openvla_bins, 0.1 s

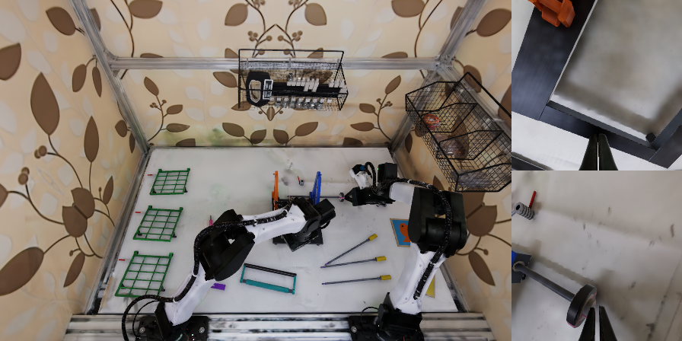R 359 103 1038, -46 15 88, 88 -6 47, 3. L 141 240 908, 2 50 87, 88 -42 22, 1. Camera 898, 0 -63 -77

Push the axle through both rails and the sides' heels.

126 128 128 128 128 128 5 128 128 128 128 128 128 5
